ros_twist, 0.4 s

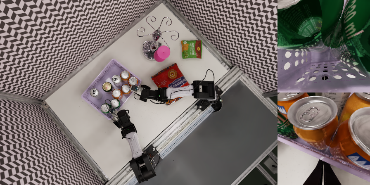R 365 51 46, 64 39 -67, 52 -86 -1, 0. L 332 250 30, 60 11 -80, 8 -99 -7, 0. Camera 210 164 1382, 10 -9 -99, -66 -75 0

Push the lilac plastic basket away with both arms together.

right_twist: {linear: {x: 0.001, y: -0.001, z: 0.001}, angular: {x: -0.01, y: 0.00, z: 0.00}}
right_gripper: {position: 0.000}
left_twist: {linear: {x: 0.029, y: -0.013, z: 0.023}, angular: {x: -0.05, y: -0.12, z: -0.01}}
left_gripper: {position: 0.000}
